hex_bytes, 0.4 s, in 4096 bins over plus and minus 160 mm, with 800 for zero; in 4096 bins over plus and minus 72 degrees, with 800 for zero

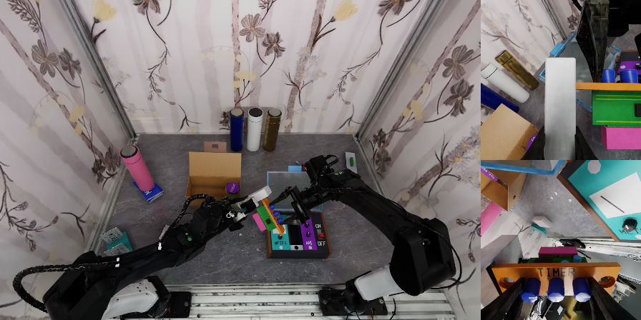R 133 707 350, -79 59 -15, 48 47 -74, 66. L 31 694 378, 69 28 67, 50 48 -72, 26. Camera 882, 1 78 62, 100 -1 0

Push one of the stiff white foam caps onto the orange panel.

80080080080080080074380081B7FD7F27FB7F8D9F
